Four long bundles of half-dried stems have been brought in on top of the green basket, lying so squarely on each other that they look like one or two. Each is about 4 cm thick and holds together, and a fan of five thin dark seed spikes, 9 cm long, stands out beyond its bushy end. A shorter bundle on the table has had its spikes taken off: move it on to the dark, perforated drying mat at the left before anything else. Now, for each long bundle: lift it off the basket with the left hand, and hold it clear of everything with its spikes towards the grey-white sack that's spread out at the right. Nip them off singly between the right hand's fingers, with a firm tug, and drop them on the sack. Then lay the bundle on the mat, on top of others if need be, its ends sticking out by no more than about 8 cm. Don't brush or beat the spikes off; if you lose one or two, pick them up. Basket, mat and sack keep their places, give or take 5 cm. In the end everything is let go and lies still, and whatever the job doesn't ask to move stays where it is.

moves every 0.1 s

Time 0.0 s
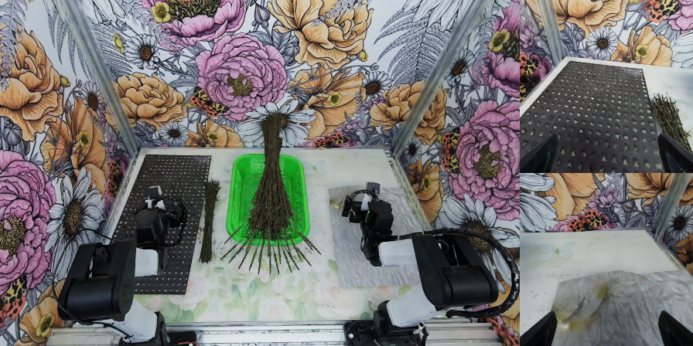C550 R592693387516532593599493486095 L426692382488526596599494514095

L507498500493501498495
L514497500487503497495
L525492501478504494489
L533492501471505493492
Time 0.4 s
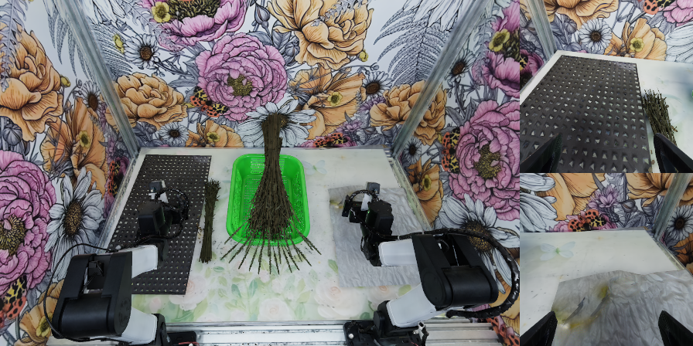C550 R592693387516532593599493486095 L431688384493536593599492511085

L536505496462505491488
L535521488456505491492
L533533481452505491487
L535539478450505491491
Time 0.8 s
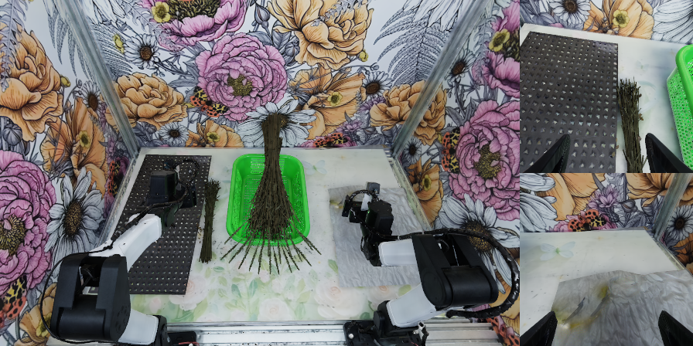C550 R592693387516532593599493486095 L443686387503564577599487507069

L535540476451506492488
L534536475454506492493
L527529474462504493493
L521523475469503494500
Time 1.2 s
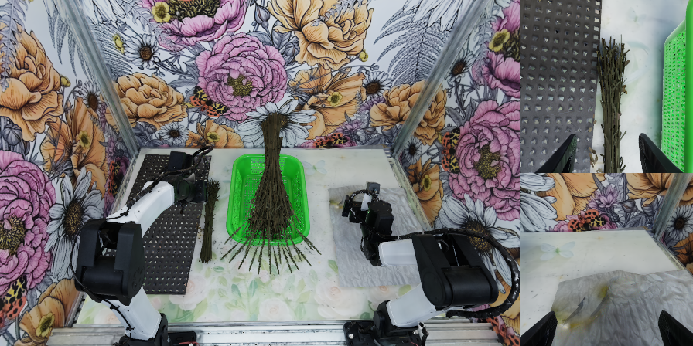C550 R592693387516532593599493486095 L452693387511585551598483506058

L512516476479501496500
L506509481486500498500
L503505485491500499500
L503503490494500499500
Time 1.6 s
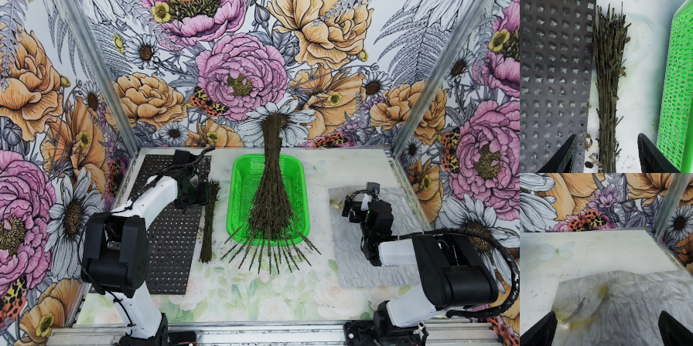C550 R592693387516532593599493486095 L454697382514592537598482508057

L503502493496500499500
L503501494496500499500
L502501496497500499500
L501501498
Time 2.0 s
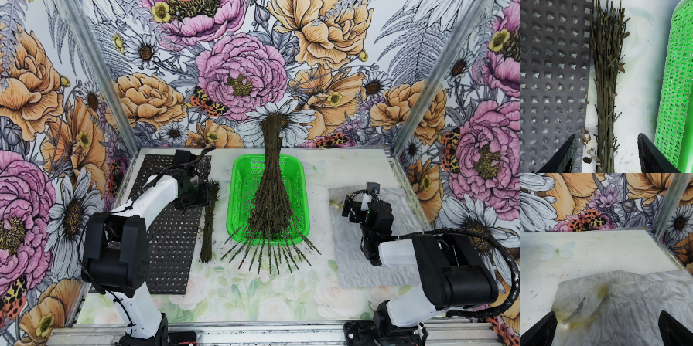C550 R592693387516532593599493486095 L455697381515593535598481508057

L500502498
hold
hold
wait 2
L503512503500500500494
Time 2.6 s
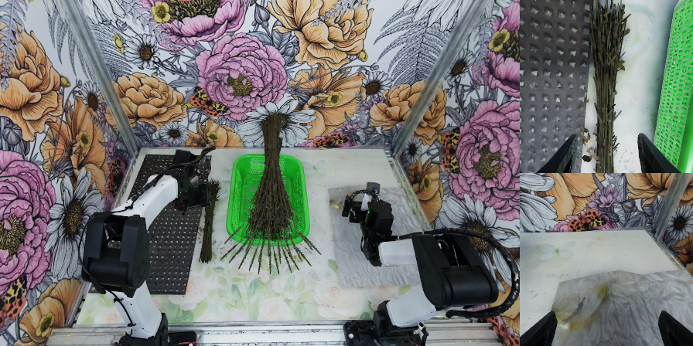C550 R592693387516532593599493486095 L455697380515593534598481509055

L506524506500500500494
L508534508500500500492
L508540507500500500494
L507536507502500501495
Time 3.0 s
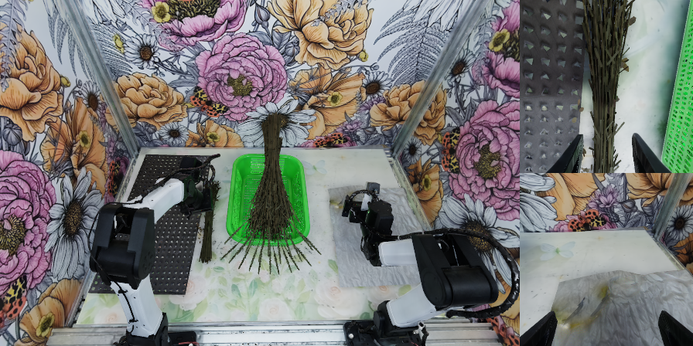C550 R592693387516532593599493486095 L457707381515594531598481509046

L505530509503500501500
L504523508504500501500
L503520507504500500500
L501516505
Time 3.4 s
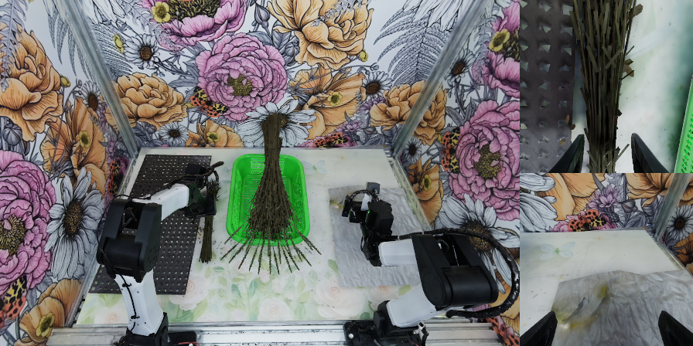C550 R592693387516532593599493486095 L459714383516593532598480508044

L501513504
L500509503
L499506501
L499505499
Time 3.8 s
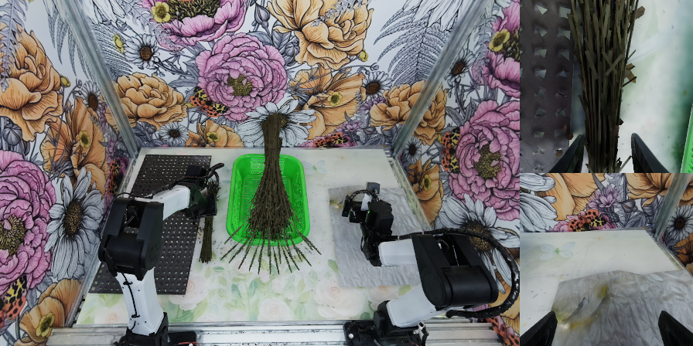C550 R592693387516532593599493486095 L459716384516593534598480507044

L499505498
L499505498
L499505498
L499504499
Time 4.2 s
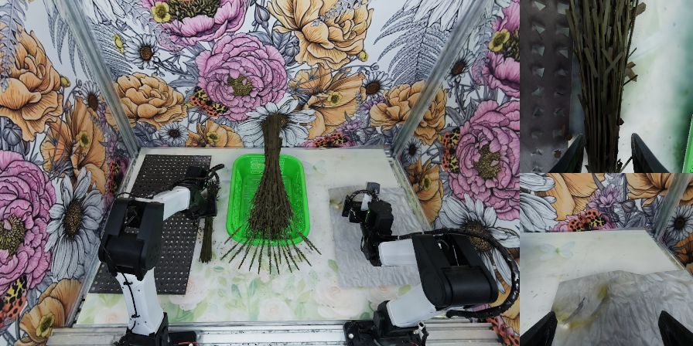C550 R592693387516532593599493486095 L460717384516593534598480507044

L499502500
hold
hold
hold
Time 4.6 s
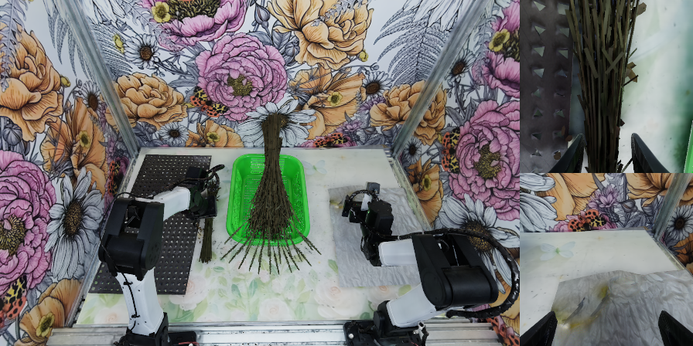C550 R592693387516532593599493486095 L460717384516592534598480507044

hold
L500501499499500501460
L500501499499500501460
L500501499499500500471
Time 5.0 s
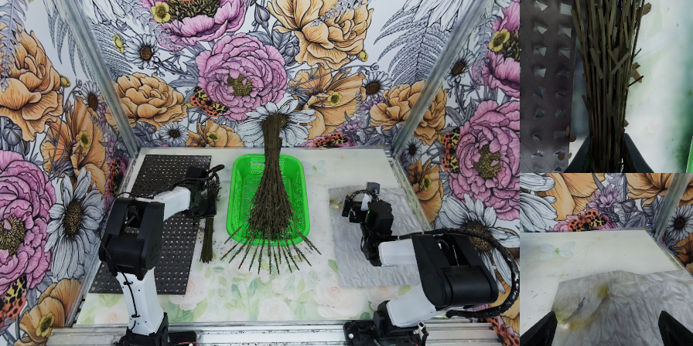C550 R592693387516532593599493486095 L459717384515593534598481508027

L501500499499500500473
L501500499499500500474
L501500499499500500474
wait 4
L496487500
L492474501
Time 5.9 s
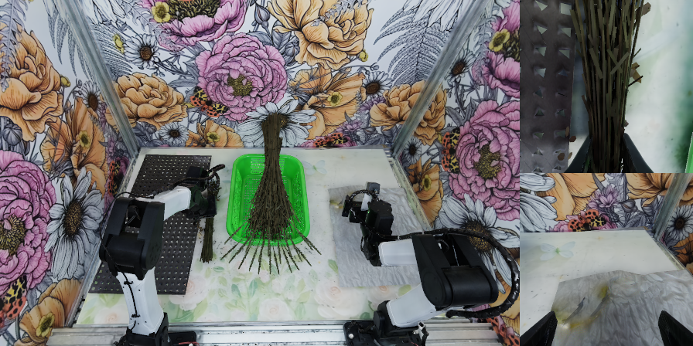C550 R592693387516532593599493486095 L459716384515593533598482508027

L478462512500501500490
L465453525502502500490
L451456537504503499490
L444471538502505500490
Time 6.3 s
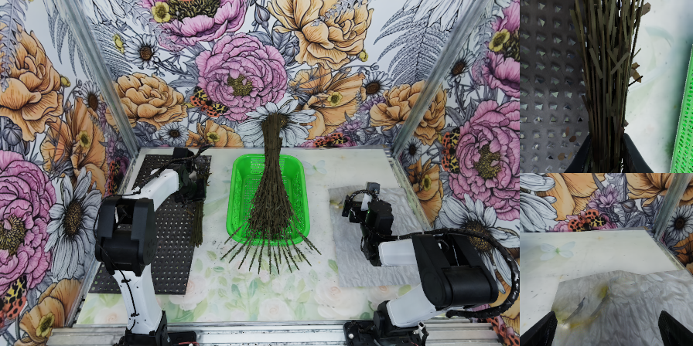C550 R592693387516532593599493486095 L451704391514593535598481510027

L447491530499507500490
L451500526498508500490
L456498525499509499490
L459493527502508499490
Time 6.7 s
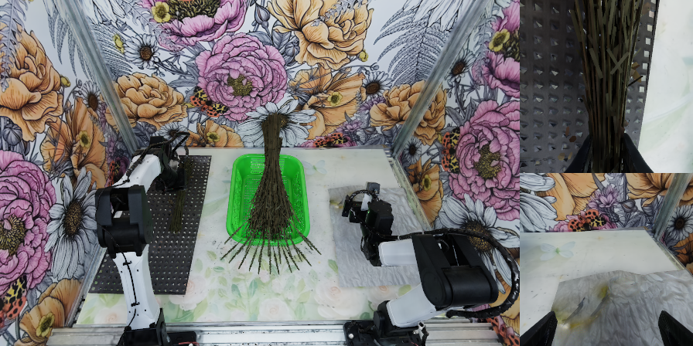C550 R592693387516532593599493486095 L431705404515594531598482508027

L462495526503508499490
L466499522502507499490
L472507518502506499490
L476512514502505499490
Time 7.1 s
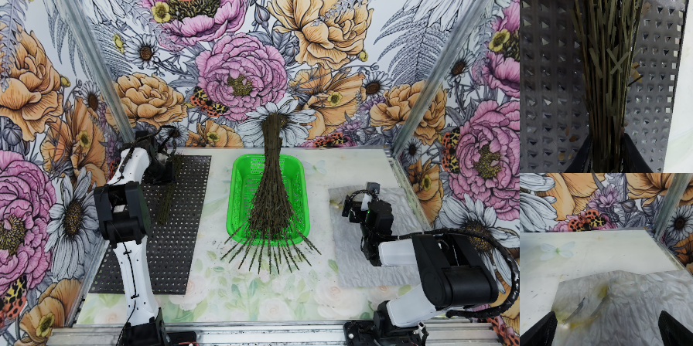C550 R592693387516532593599493486095 L421707411516594531598482505027

L482514510502505499490
L485512511503504499490
L488509511504503499490
L489506510505503499490
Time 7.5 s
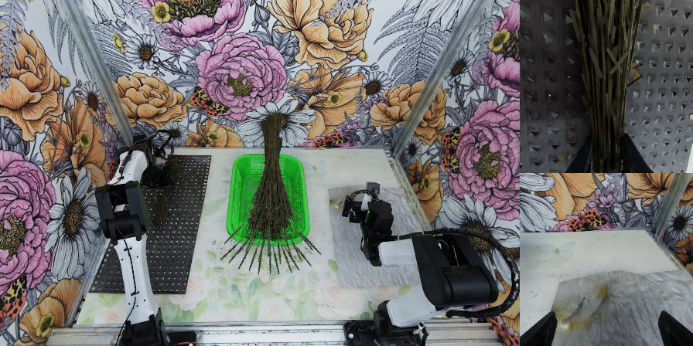C550 R592693387516532593599493486095 L417713412517594529598481504027

L490504509505502500490
L490505509505502500490
L491504509504501501522
L492503507504501501522
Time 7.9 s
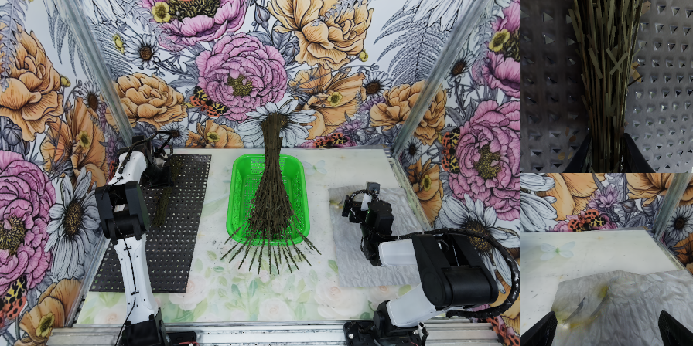C550 R592693387516532593599493486095 L417715413518594529598480502038

L492502506503501501519
L492497506504501501500
L492496506504501501500
L492496506504501501500
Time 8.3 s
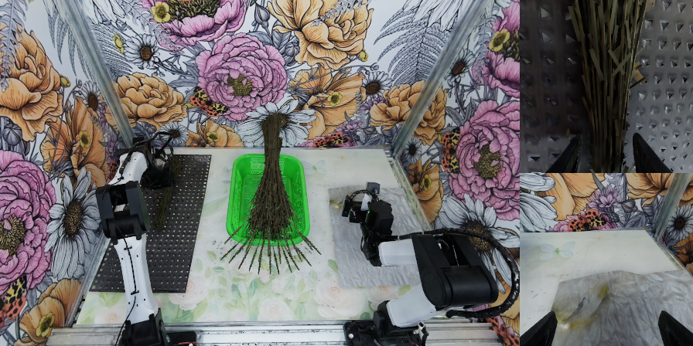C550 R592693387516532593599493486095 L416716413518594529598480502048

L493496506504500501500
L495496505503500500500
L498497504
L500497503
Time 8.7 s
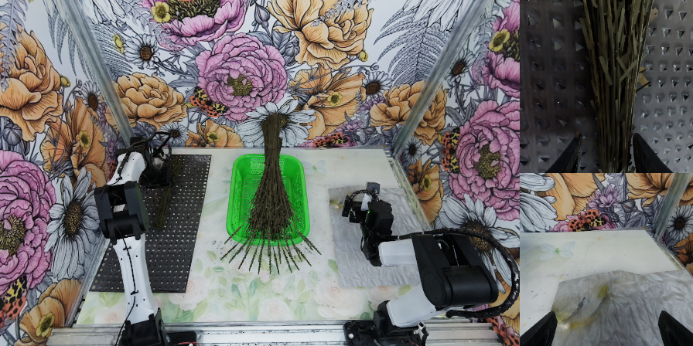C550 R592693387516532593599493486095 L415715415518593532598481501048

L500498502
hold
L502501499
L501501499
L501501499
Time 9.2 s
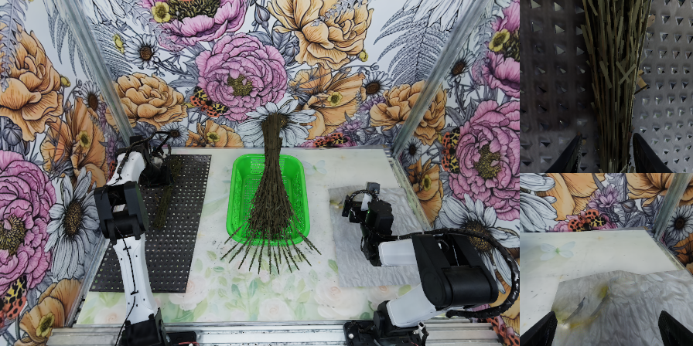C550 R592693387516532593599493486095 L415715415518593533598481501048

L501501499
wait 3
R501498497 L500486499
R501496495499500500500 L500471499
R502492490497499500493 L506450496501500500500
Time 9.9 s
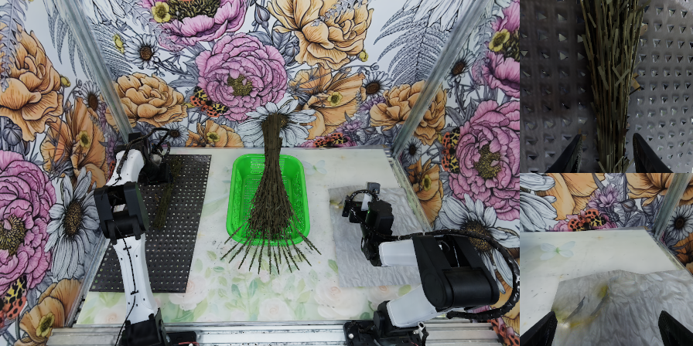C550 R592692387516533593599493486093 L414710416518592534598481501048

R503489486496499501493 L512438491
R504489481494498501490 L525434481501499498500
R504492478492498501494 L535426477503499498500
R504496476490497501491 L545422473505499497507
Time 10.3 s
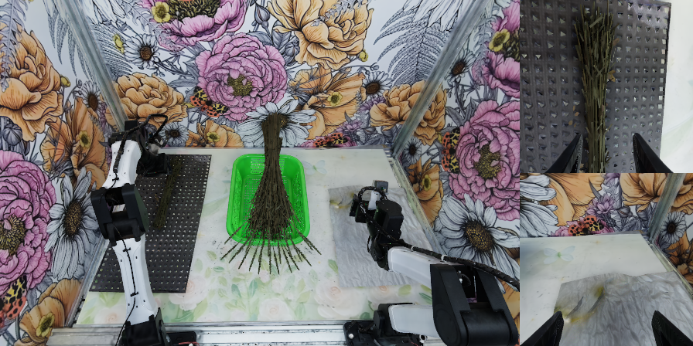C550 R594685382515533593599494486081 L419694414518592535598480501049

R503497474488497501494 L548418474507499497507
R503497474488497501490 L548422474507498497507
R502494475488497501493 L545429474506497497500
R502491477488496501490 L549437473505496497505
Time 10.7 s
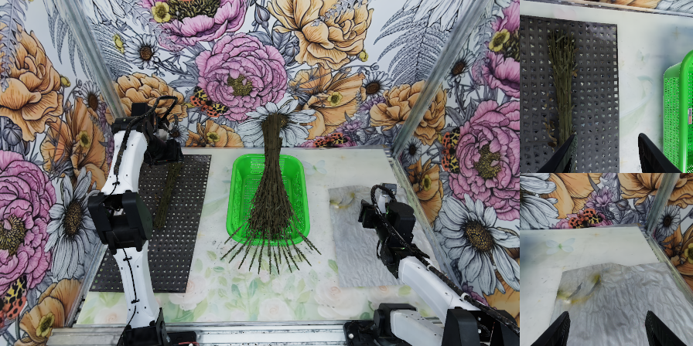C550 R596682375514539591599494487070 L432674409521589542598478498057

R502490477488496501493 L551440474506496497500
R502491476488496501490 L556441475508495497505
R501492474489496501494 L558443476509495498500
R501491474489496501491 L560451477509494498505
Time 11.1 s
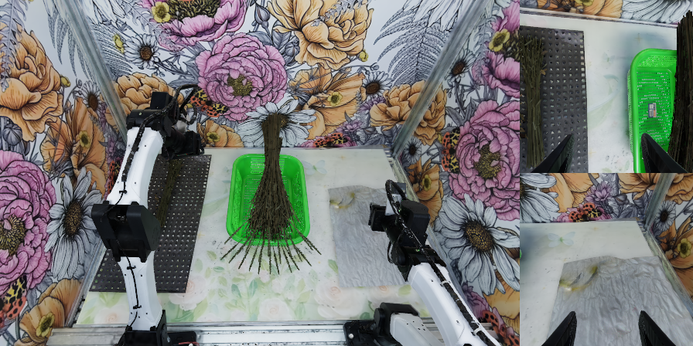C550 R598676368513546588599494489056 L454658402525585547597474496064

R501490474489496501493 L562461479509494498500
R500489475489496501491 L562471483509493498505
R499489475490495502494 L562476487510492498500
R499491477491495502493 L562478491511491498505
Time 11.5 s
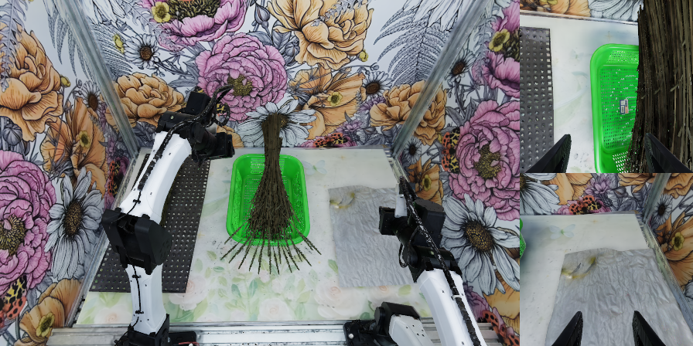C550 R599671362511552585599494491046 L475653396526583549596473494069

R499492478491495502495 L562479493512491497500
R497494482492495502495 L560478495513491497500
R496494484494496501500 L557480497513491497500
R495495487495496501500 L544483501511491497500
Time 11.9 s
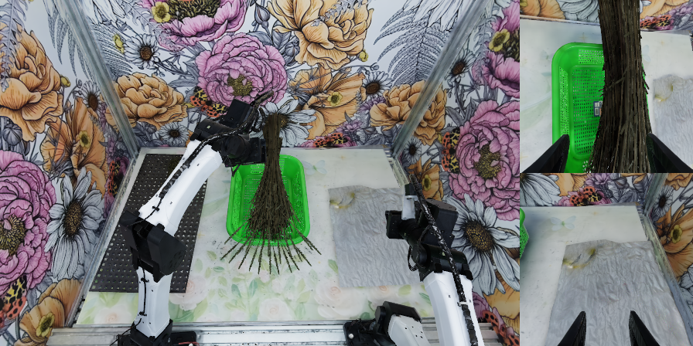C550 R601669356509558581600494493040 L500650391527579555596472493072

R496495489496497501500 L533486506510491497500
R497495493498497501500 L516490508508491498500
R497495496 L503491509507492499500
R496496498 L498489508506494499500
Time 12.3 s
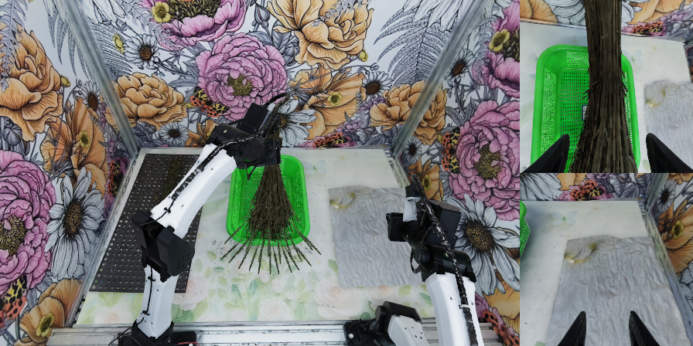C550 R600669354508560579600494494040 L507650391526577558596471495072

R497495499 L499489507506495499500
R497494499 L499489506505496499500
R497494499 L500489506505496499500
R498494499 L499490505505497499500
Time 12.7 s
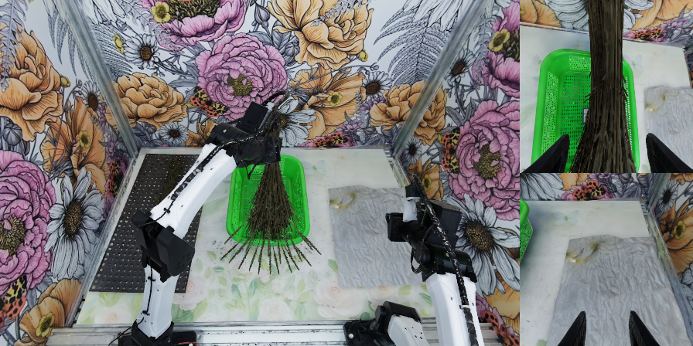C550 R600669354507561579600495495040 L506649392525576561596471497072

R499496500 L500494504503498499500
L500498501
hold
hold
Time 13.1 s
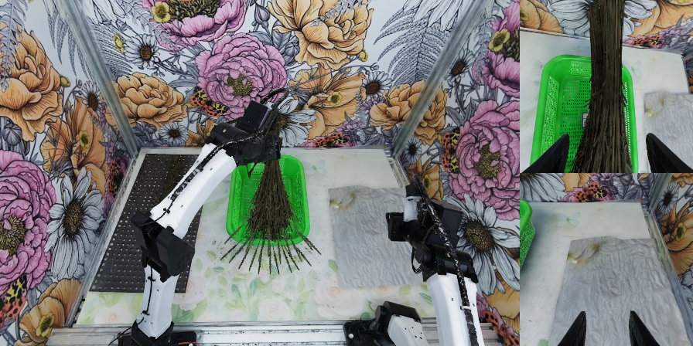C550 R599668354506560580600495496040 L506647393524573563595470498072

L500501498
L500501498
L500501498
L500500498
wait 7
L507509503499501502500
L513519507497501503500
L518529511496501505500
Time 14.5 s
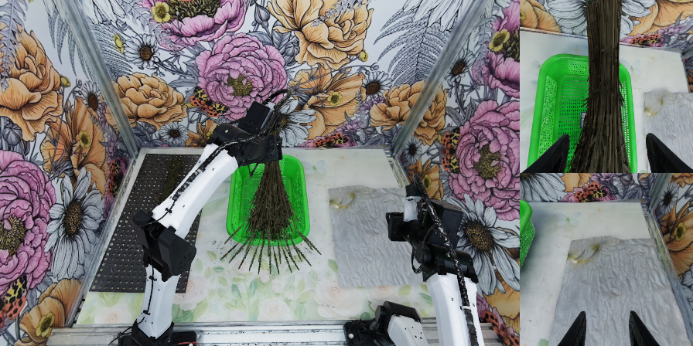C550 R599667354506560580600495496040 L508648393524574563596470498072

L519539515495501506500
L513542514494500507500
L508538512495500507500
L504528511497500505500
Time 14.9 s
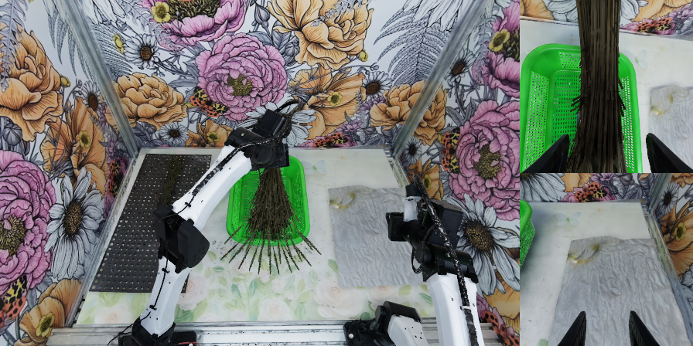C550 R599667354506560580600495496040 L514660396522579558597475497072

L502523509498500505500
L501518508499500504500
L501517508499500504500
L501514507500500503500
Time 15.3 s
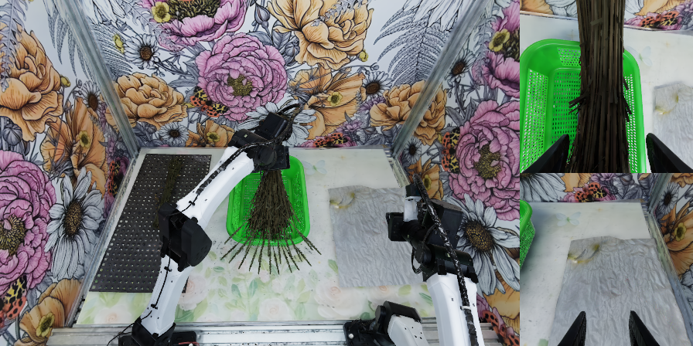C550 R599667354506560580600495496040 L514663397521580556597476498072

L501512507500500503500
L500510506501500503500
L500510506501500503500
L500510506500500503500
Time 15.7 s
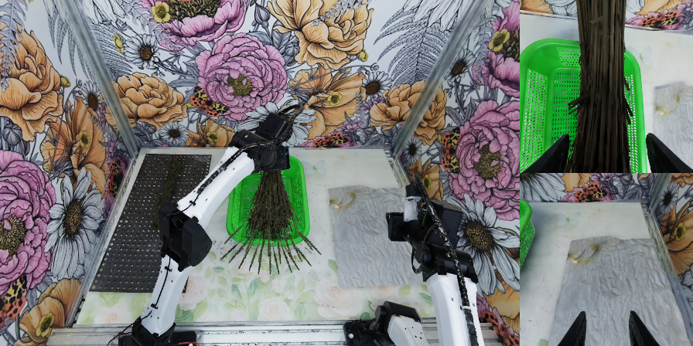C550 R599667354506560580600495496040 L514664397520580556597477498072

L500508505
L500508505
L500506504
L500501502
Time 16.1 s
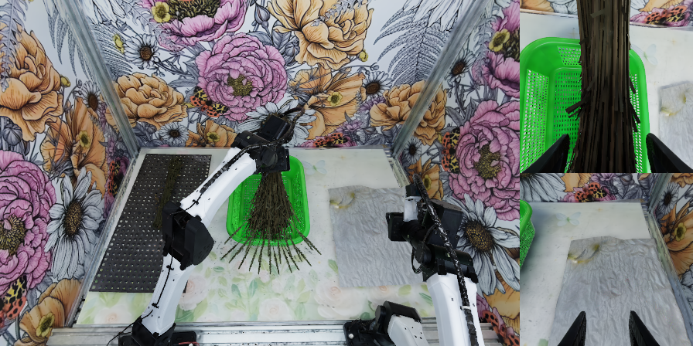C550 R600667354506560580600495496040 L514667398519581556598479498072

L500497502
L500497500
hold
hold
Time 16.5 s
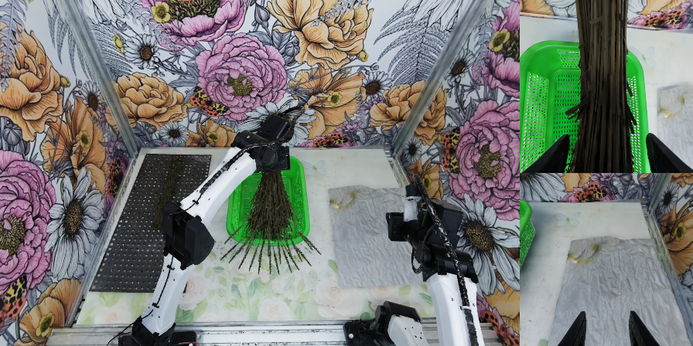C550 R600667354506560580600495496040 L514665399519580557598479498072

hold
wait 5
L499501499500500500460
L499501499500500500460
L500499500500500500460
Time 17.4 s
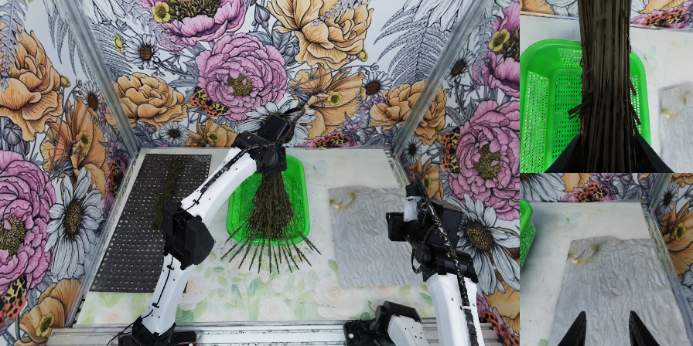C550 R600667354506560580600495496040 L514666399518580557598479498048

L500498499500500500460
L499498499500500500460
L499497499500500500460
L500498499
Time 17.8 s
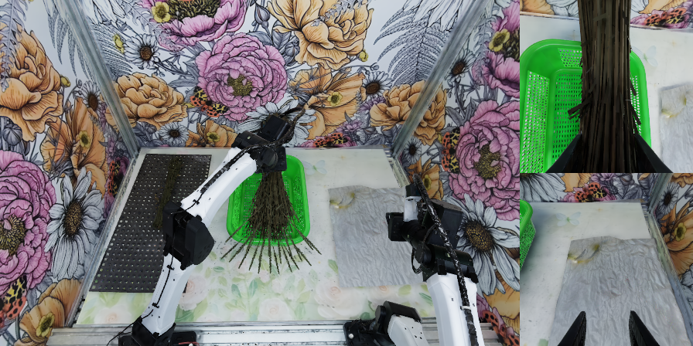C550 R600667354506560580600495496040 L514666399518580557598479498047

L500498499
L500498499
L499498499
L500498499
L500498499
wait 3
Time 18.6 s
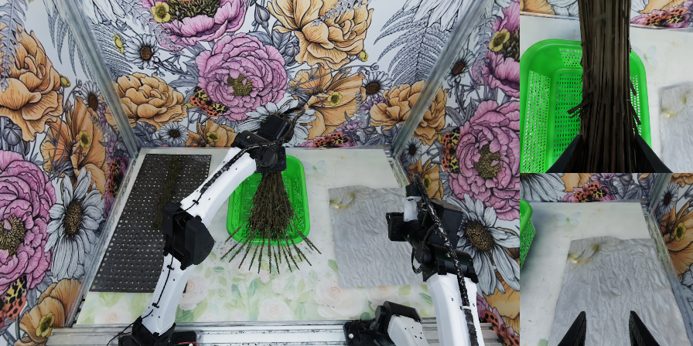C550 R600667354506560580600495496040 L514666399518581556598480498047

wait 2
L497491494500500499490
L493482489500500498490
L487472481500495496490
L482462473501490495490
L481454469503483492490
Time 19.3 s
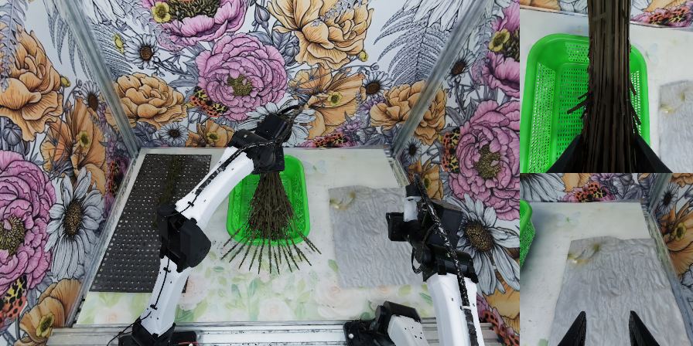C550 R600667354506560580600495496040 L511661394517581556598479502047

L482451471505478490490
L486455477508476489490
L487461482509474488490
L490465487510474487490
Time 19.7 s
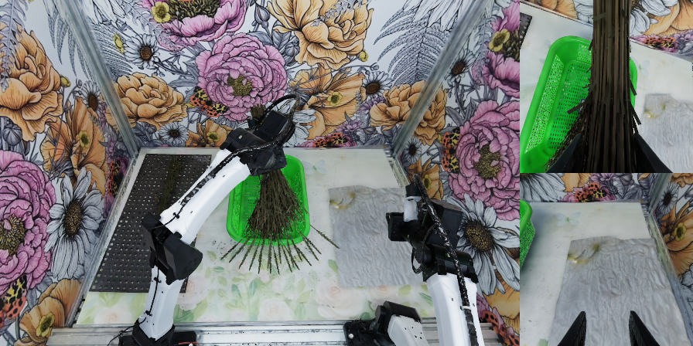C550 R600667354506560580600495496040 L510649385512576563593469519047

L492465490512474486490
L494465494514474486490
L495465497515474486490
L497466502517474486490
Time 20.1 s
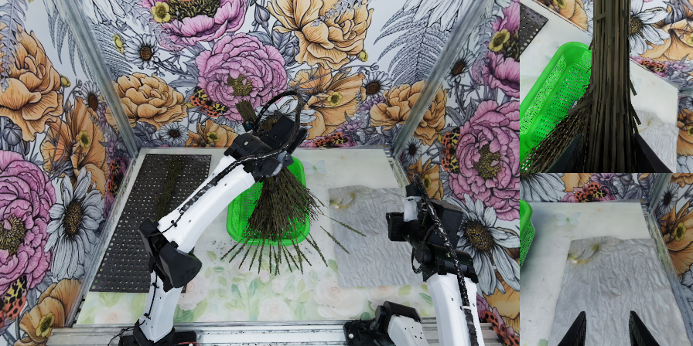C550 R600667354506560580600495496040 L511642382505569572584458535047

L498466506519474485490
L500471511520474486490
L502478516520474487490
L505485523521475488490
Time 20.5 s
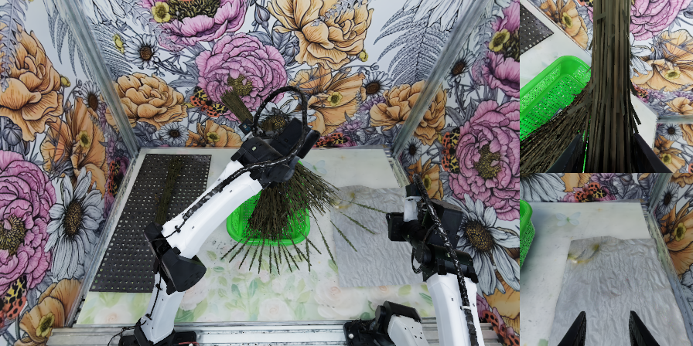C550 R600667354506560580600495496040 L512634382496557582570443543047

L507494527521475490490
L507503532522476493490
L507506535523476494490
L504510538524477497490
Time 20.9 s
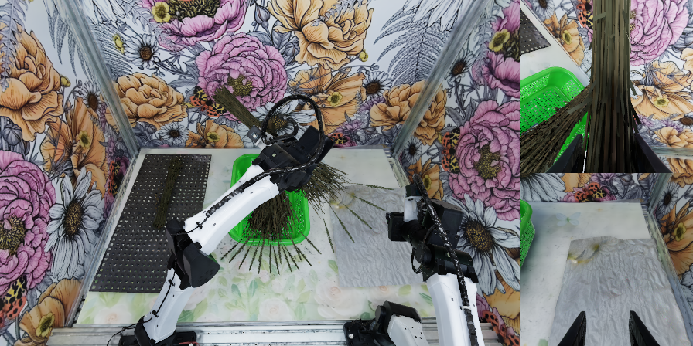C550 R600667354506560580600495496040 L515636390481542589558432545047

L502516540524478499490
R488500498500495500500 L500516535521482500490
R477500497500490500500 L499513529518485501490
R460501495499483500500 L496502520513489500490
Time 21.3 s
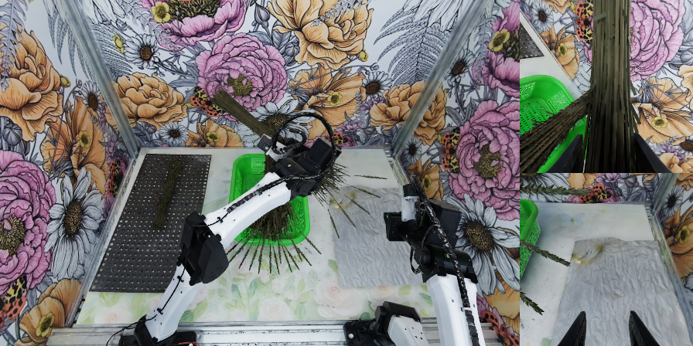C550 R598667354504559580600495499040 L518643398470529591554427541047

R448502493499478500500 L493495514510492499490
R443505490498475500500 L492495509506494500490
R443507488497475500500 L492497507505495500490
R446508487496477500500 L492500506503496501490
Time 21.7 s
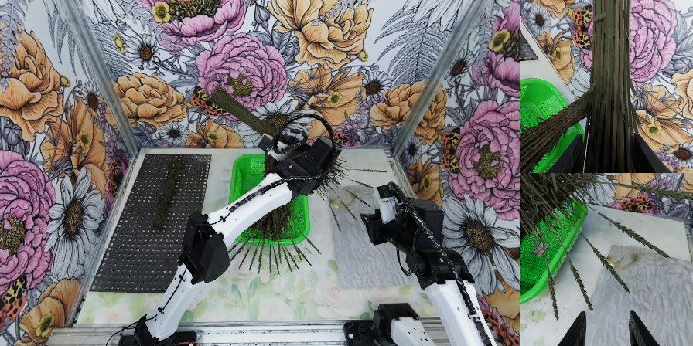C550 R580665354483557581597494525040 L518641400467523591551423538047

R448509488495477500500 L493501506502496501490
R460508490496482500500 L493501505501497501490
R470507493497487500500 L496500503
R482504495498492500500 L499501501
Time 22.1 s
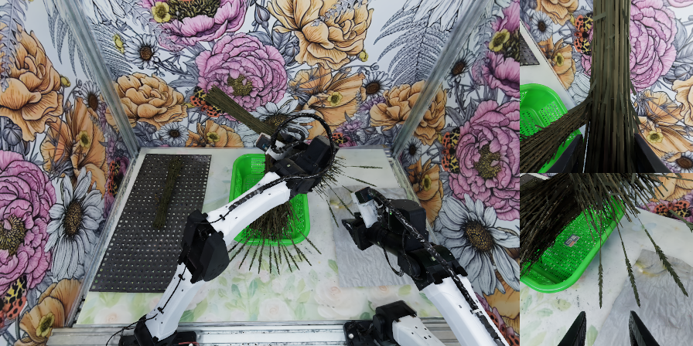C550 R564667351466559573589494546040 L515641401463521591550423538047

R489501497499495500500 L501502500
R496500498 L502503500
R496500499 L502503500
R496500498 L502503500
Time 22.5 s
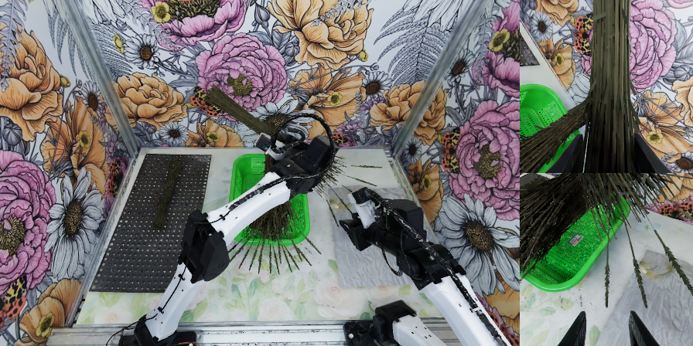C550 R563667350465559572588494548040 L515641401463521591550423538047

R497500498 L502502500
R497500499
R498500499
R498500499
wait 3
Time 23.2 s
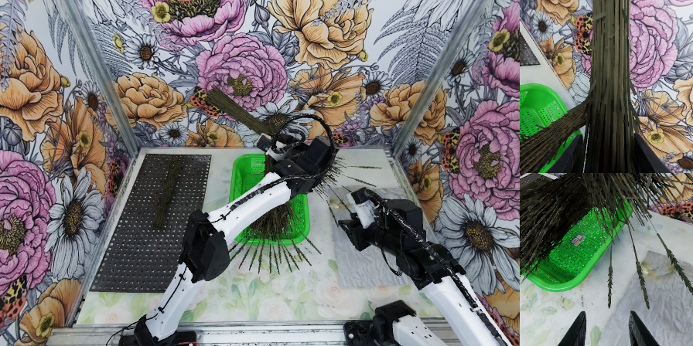C550 R563667350464559572587495549040 L515642401463521591551423539047

hold
hold
hold
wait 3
R496511509499500501495
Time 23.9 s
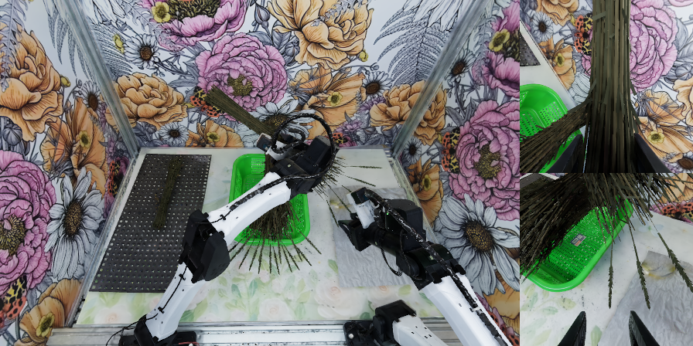C550 R562667350463559572587495549038 L515642401463521590551423539047

R492522518499500502495
R489530524498500503495
R489535525498500504500
R491527522500500504500
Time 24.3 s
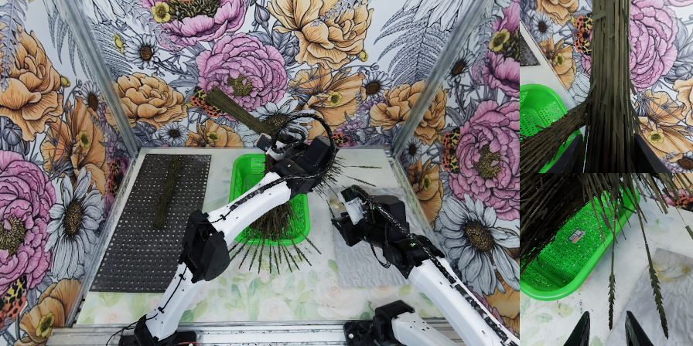C550 R559677357462563568587498550033 L515642401463521590551423539047

R492519519502500505500
R494511516503500505500
R495511512502501504500
R498510507
